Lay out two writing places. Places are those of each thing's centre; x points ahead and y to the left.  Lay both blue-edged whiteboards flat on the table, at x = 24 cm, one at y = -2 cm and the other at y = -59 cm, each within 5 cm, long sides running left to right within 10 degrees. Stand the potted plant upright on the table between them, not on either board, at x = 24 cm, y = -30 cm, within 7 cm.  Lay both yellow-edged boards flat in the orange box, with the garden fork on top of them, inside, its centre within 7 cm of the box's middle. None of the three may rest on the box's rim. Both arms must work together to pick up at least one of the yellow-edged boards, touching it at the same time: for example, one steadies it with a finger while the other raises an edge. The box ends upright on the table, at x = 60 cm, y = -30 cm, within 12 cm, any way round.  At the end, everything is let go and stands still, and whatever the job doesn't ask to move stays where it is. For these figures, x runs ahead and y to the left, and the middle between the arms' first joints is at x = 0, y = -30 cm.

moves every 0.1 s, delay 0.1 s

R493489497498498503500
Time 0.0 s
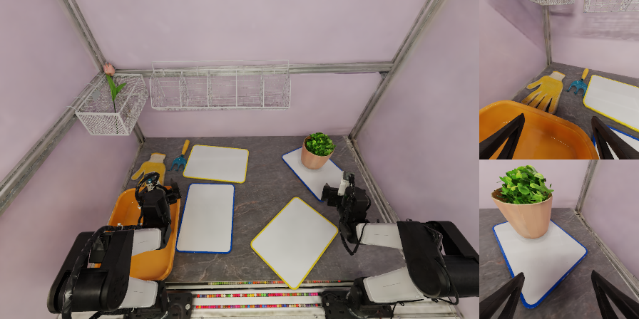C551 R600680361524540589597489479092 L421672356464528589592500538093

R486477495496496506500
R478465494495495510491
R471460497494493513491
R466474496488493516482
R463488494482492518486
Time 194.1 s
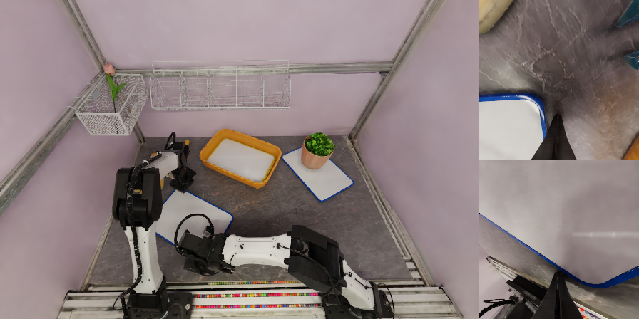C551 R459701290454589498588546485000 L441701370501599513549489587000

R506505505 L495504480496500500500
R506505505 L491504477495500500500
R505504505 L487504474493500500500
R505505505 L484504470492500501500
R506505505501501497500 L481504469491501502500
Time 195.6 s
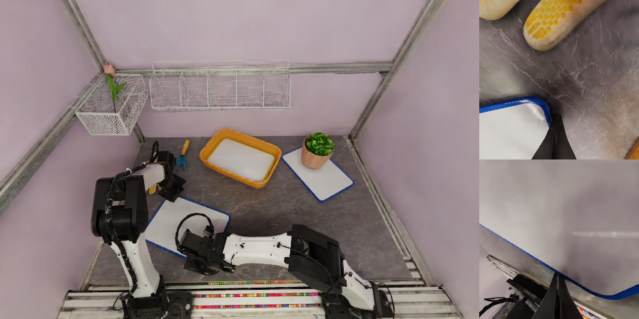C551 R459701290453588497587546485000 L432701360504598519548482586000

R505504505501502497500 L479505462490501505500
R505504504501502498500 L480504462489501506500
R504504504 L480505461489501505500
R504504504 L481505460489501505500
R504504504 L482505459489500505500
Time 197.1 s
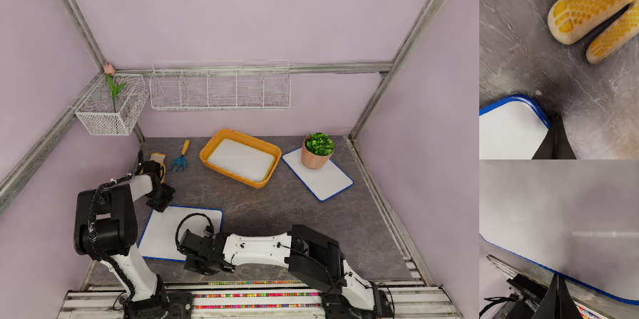C551 R459701289453588497587546485000 L424701351501598521548481585000

R504503505 L494505469487500502500
R503503504 L494505469487500502500
R503503504 L494505469487500502500
R503503504 L495505470488500502500
R503503504 L497505472488500502500
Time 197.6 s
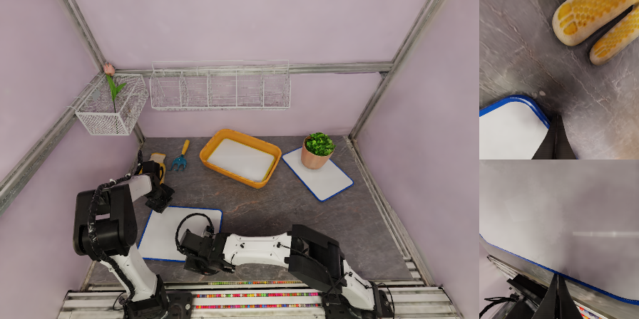C551 R459701290453588497587546485000 L422701349500598519549484586000

R503503504 L500505476490500501500
R503503504 L502504480491500499500
R503503504 L504504482492500498500
R503503504 L505504484493500498500
R503503504 L506504486494500498500
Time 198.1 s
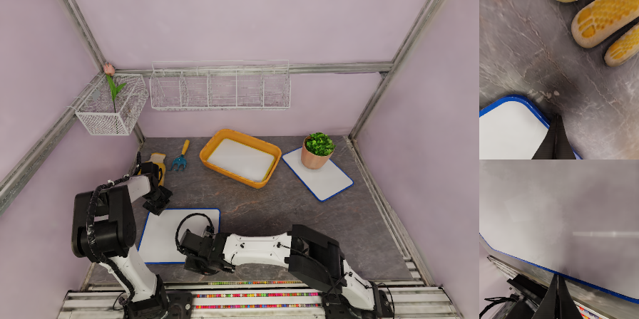C551 R459701290453588497587546485000 L420701346497599515549488586000

R503503504 L506504488494500497500
R503503504 L506504488494500497500
R503503504 L507504488494500497500
R503503504 L507504488494500497500
R503503504 L506504488494500497500
R503503504 L506504488494500497500
R503503504 L507504488494500497500
R503503504 L507504488494500497500
R503503504 L506504488494500497500
R503503504 L507504488494500497500
R503500498 L504500497494500497500
R503498492 L502496507494500497500
R504488491 L502487512495500497500
R505479489 L502478518499500497500
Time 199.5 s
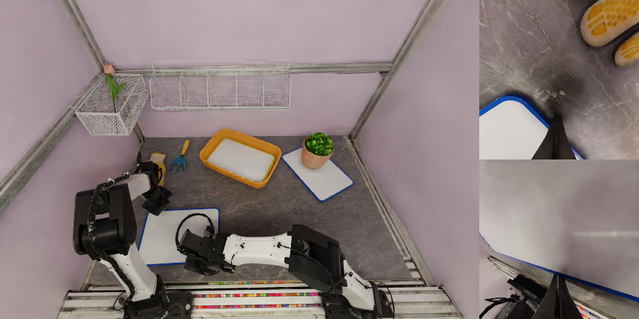C551 R459701290453588498587546484000 L420701345497600507549496587000

R508467490 L503466522503500498500
R507454490 L503456528507500498500
R512446495500495502514 L502463533511500499500
R513439500500492505505 L502472535513500499500
R511434504501490508500 L503479534514500499500
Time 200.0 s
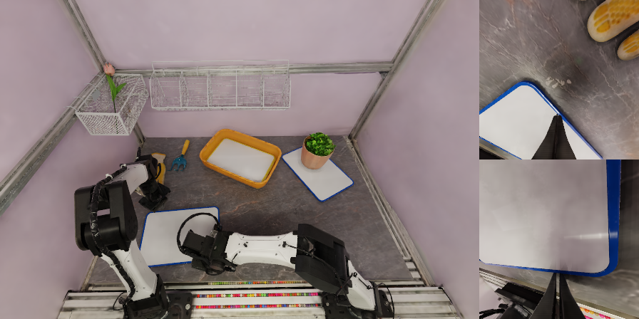C551 R471699293468595503593532482007 L420695342499600496549504587000

R509432505502488510500 L502478543521504500514
R509435503502487510506 L500475553529508502505
R503443497501487510506 L500475556531509502500
R504445498501486510507 L500471560534511503500
R506445500501486510505 L500467567537513503506
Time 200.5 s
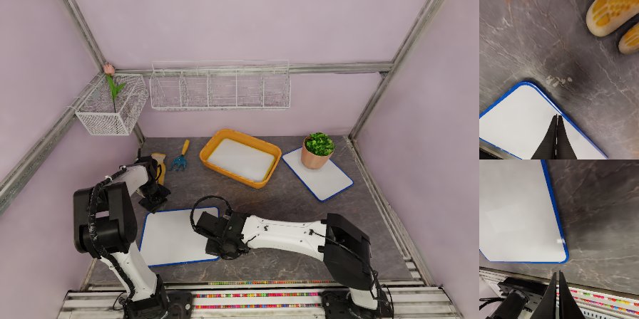C551 R482688301473596505595528487004 L420695342498600501554501584001

R502448498501487511500 L501467565536512503506
R503446501501486512500 L502465567537513503508
R505446502502485511505 L503463569538514504506
R498452497501487512505 L504462565535512502500
R492455493500488513500 L504461562533510502500
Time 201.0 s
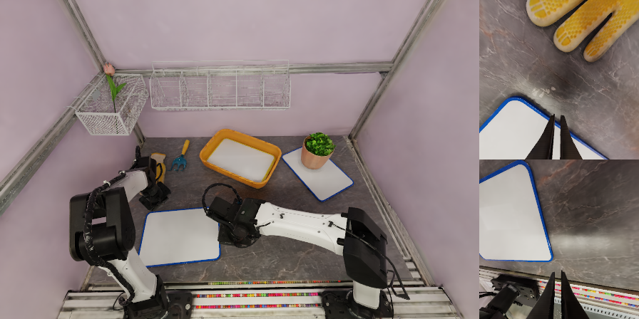C551 R493681308477597505597523495010 L419695348495598517565490575008

R495455495501487513505 L506459565534512502506
R502452502501486512505 L506457568537514504506
R497452500501488514500 L507458564534512503500
R488456495501490515500 L506457559531509502500
R482459490501489516500 L506455557530508501500
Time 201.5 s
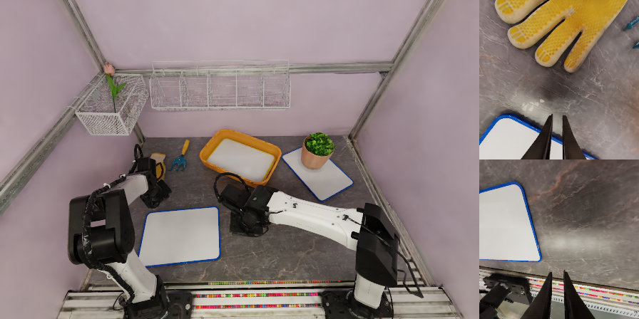C551 R502677313481598505598519499014 L418695353493596529572485568013

R490457495501487515505 L507454561532511502507
R488458495501489515505 L508455558531510502507
R496453502502488515500 L509452563534513503500
R489456498502489516500 L509453559531511502500
R483459494502490516500 L509452556529509501500
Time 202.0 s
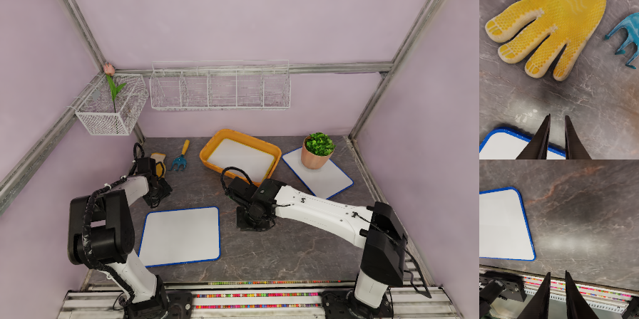C551 R507674316483598505598517505019 L418695358493593537578482560020

R483459495502490516500 L509451556530509502500
R492457502503488516506 L510451561532512503508
R489457501503489516506 L510452559531511503508
R484458499503491517500 L509452555529509501505
R487457501504489516500 L510452558530511502500
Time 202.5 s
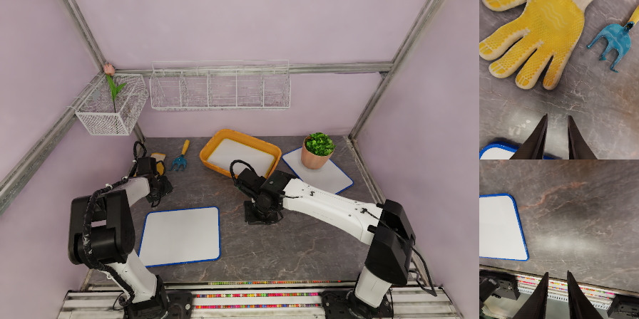C551 R513672320484599504598515508024 L418693362492589544582480554027

R493456506505487516500 L511452561531513504500
R490456505505488517506 L511453558530512503507
R494454510506488517506 L512455560530513504507
R496454512507486517500 L513457562530514504500
R501454517508485516500 L514457565530516505500
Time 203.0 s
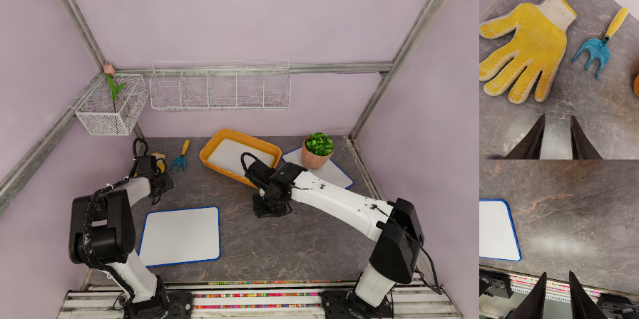C551 R521670325486599504598513515030 L419691368492584553587480545034

R493455513507487517500 L513456559528513503506
R481457504507488517500 L512452554527511502506
R471459497506489518500 L510448551527508501500
R479459504508488518500 L511448557528510502500
R479459504508489518500 L512449555527510501500
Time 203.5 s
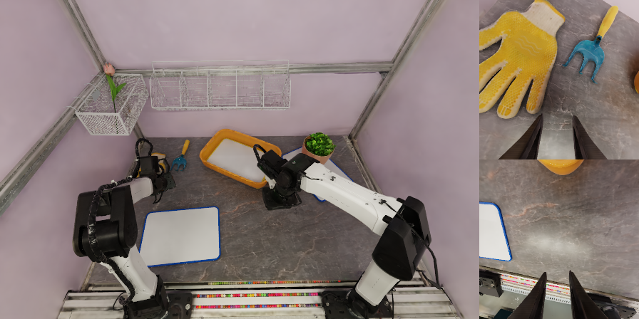C551 R528669330488599504597511520030 L419693372493582557591482538040

R476460503508491518500 L512450553526509501500
R473460500507492518500 L511449550525508500500
R470461498507493518500 L511448550525507499500
R470461498507493518500 L510448549525506499500
R480459509508491518500 L511448556527509501500
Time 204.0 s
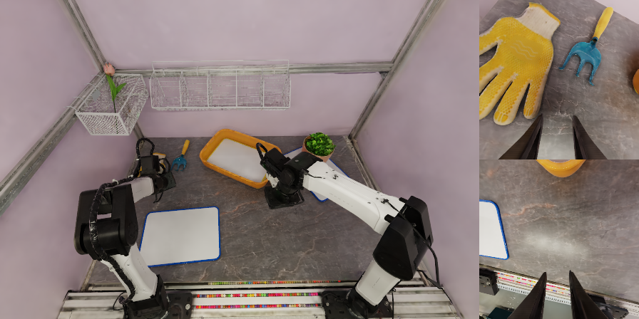C551 R530667331486599505597512523030 L420692374494581559592482534040

R494461519509490516500 L511452558527511503500
R508471526509489512506 L509461554524512505500
R518483529507489507506 L507471548520511506500
R518487528507488506500 L507472546518511507500
R515487528507486505500 L507471547518511507500
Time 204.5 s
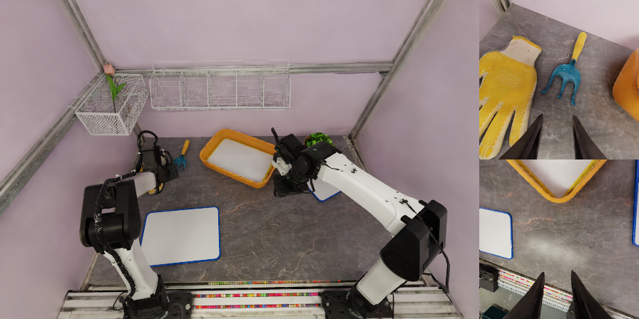C551 R537659342479597513594516531035 L423688385498574567596483522040

R515490528507486505500 L507470547518511506500
R515493529507485504500 L506471545517510506500
R515497530506485503500 L506473543516510506500
R514499533506485503500 L506474542515509505500
R513499533507485503500 L507476541514509505500
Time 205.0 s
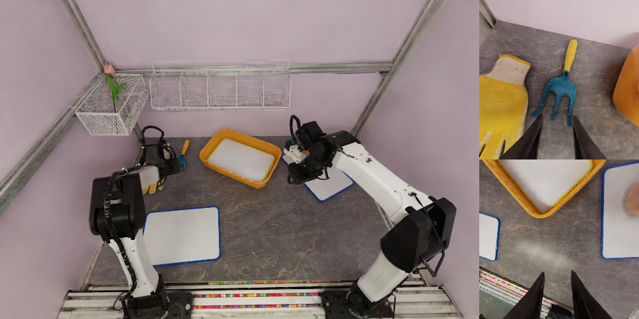C551 R550657354480596519590511542035 L424688395500571570599488511040

R513500533507484503500 L507479539513509505500
R512500535508484503500 L507481537511509504500
R511499537508484503500 L507483535510509504500
R511500538509483503500 L507484534510508503500
R511501539509483503500 L507485533510508503500
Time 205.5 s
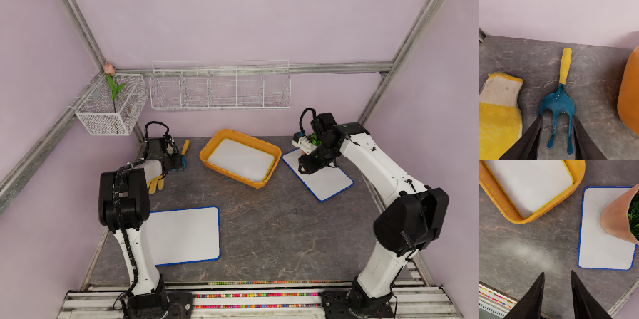C551 R562658367482596523584503554035 L424689403502571570600494503040

R511501539509483503500 L507486533509508503500
R511502540509483502500 L507487533509508503500
R511502540509483502500 L506487533508508503500
R509503538509483502500 L507487531508507502500
R502502528507486503500 L506486527509506501500
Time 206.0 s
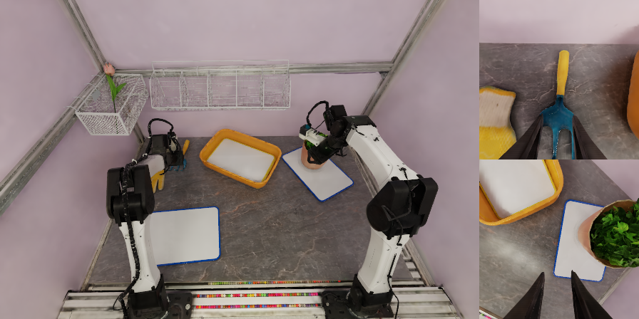C551 R573660381483594529575494565035 L425693410504573568600498497040

R498502523505487504500 L506485523509505500500
R495501521505488504500 L506484521509504500500
R495501521505489504500 L506482523510504500500
R496503517503490505500 L505481523511504500500
R494503515502491505500 L505481522511504500500
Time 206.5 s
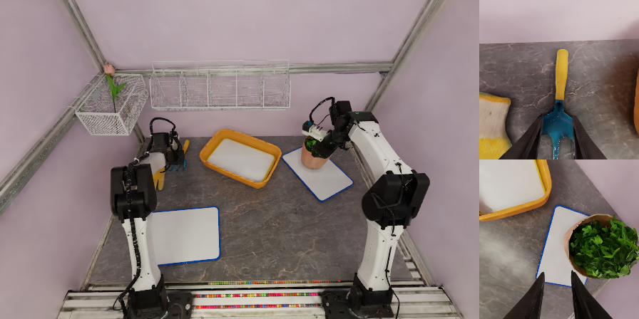C551 R578660389484593532568487572035 L425694411505575566600499494040

R493503513502492506500 L505481522511503500500
R491503511502493506500 L505481522511503500500
R491503510502494506500 L505480522511503499500
R491503511502494506500 L505481522511503499500
R491503511502494506500 L505481522512503499500
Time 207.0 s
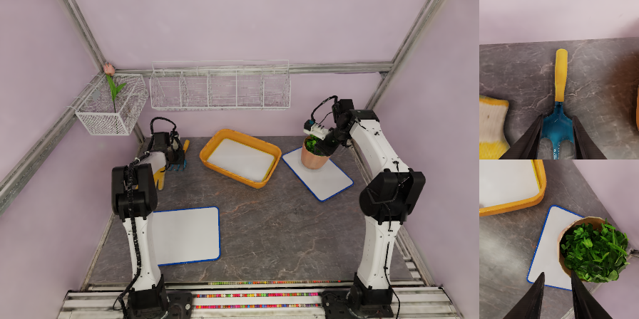C551 R581661392484593533565485575035 L425695412505576565600499493040

R489503509501495506500 L505480522512503499500
R487503506501495507500 L505480521512503499500
R486502505501496507500 L505479521512502499500
R486502504501496507500 L505478521512502499500
R486502504501497507500 L504479521512502499500
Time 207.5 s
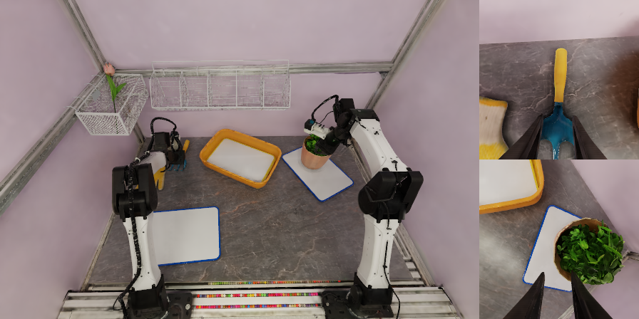C551 R582661393484593533563484576035 L425695412506576565600499493040

R486502504501497507500 L504479520512502500500
R487502504501497507500 L503482518511502500500
R489502504500498505500 L501486514508501500500
R492503503500498503500 L500489510506500500500
R495501502 L499493507504500500500
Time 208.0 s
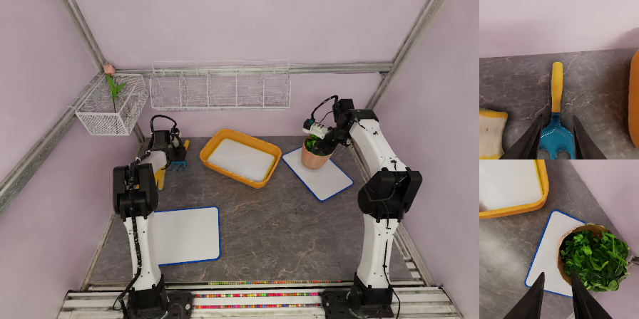C551 R579662394478592532562488577035 L427691416508570571600499490040

R498497501 L499497503
R500496501
R501496501
R501497500 L499502499
R500498500 L499502499
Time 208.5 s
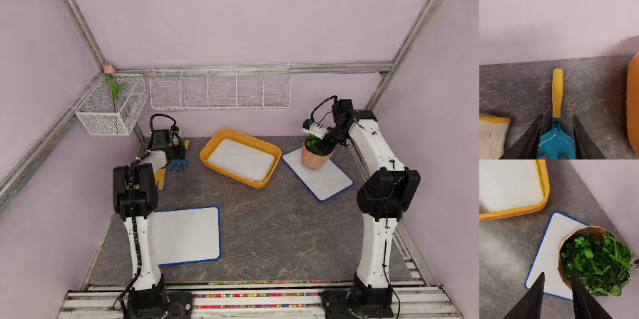C551 R579662394477592532562488577035 L427690417508568573600499490040

L499502499
L500502499
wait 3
R499514502 L500510507
R497529505 L500520515
R497528505 L500519513
R495522507 L501519510
R493517511503501500500 L502514510
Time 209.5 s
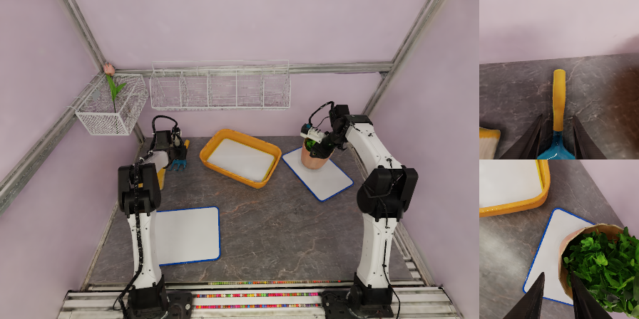C551 R578668395477592532562489578035 L426697421508569572600499490040

R493521510 L502507514
R493525507 L502507512
R495520505 L501505506
R497517502 L500504502
R498514500498501500465 L500502499499500500460
